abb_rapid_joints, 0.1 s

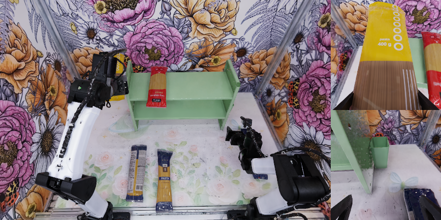R joints 0 88 20 50 5 3, 387 -320 110, 95 -8 -31, -9 -100 -1, 94. L joints -14 92 121 -67 -18 -14, 400 253 414, 80 11 -59, 13 -99 0, 76. Camera -138 57 894, 64 -1 -77, -2 -100 0
T_ROB_R: MoveAbsJ [0.0,87.8,19.9,49.5,4.7,2.5], vmax, fine, tool0;
T_ROB_R: g_MoveTo 94.2;
T_ROB_L: MoveAbsJ [-14.2,92.2,120.7,-66.9,-17.7,-13.6], vmax, fine, tool0;
T_ROB_L: g_MoveTo 75.9;

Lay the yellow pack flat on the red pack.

T_ROB_L: MoveAbsJ [-23.2,97.5,127.8,-70.7,-21.5,-17.3], vmax, fine, tool0;
T_ROB_L: g_MoveTo 35.5;
